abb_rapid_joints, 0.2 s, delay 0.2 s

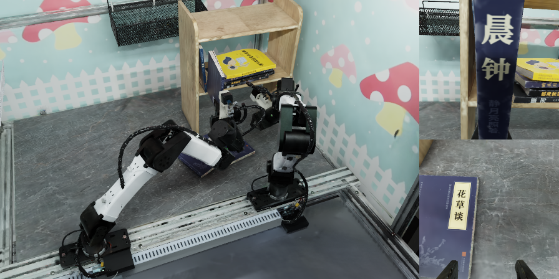R joints -27 60 35 -33 -27 -34, 263 -354 118, 64 18 -75, 26 -96 0, 50. L joints -77 142 96 84 -70 34, 276 -192 239, 98 -6 21, -7 -100 4, 9. Camera -726 236 1018, 70 -28 -66, -36 -93 1
T_ROB_R: MoveAbsJ [-27.3,59.6,35.5,-33.0,-26.9,-34.5], vmax, fine, tool0;
T_ROB_R: g_MoveTo 50.3;
T_ROB_L: MoveAbsJ [-77.2,141.7,95.8,84.2,-70.3,34.2], vmax, fine, tool0;
T_ROB_L: g_MoveTo 9.0;

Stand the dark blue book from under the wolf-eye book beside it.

T_ROB_R: MoveAbsJ [-27.3,59.6,35.5,-33.0,-26.9,-34.3], vmax, fine, tool0;
T_ROB_R: g_MoveTo 50.2;
T_ROB_L: MoveAbsJ [-75.2,137.0,97.1,61.2,-70.0,18.9], vmax, fine, tool0;
T_ROB_L: g_MoveTo 0.0;
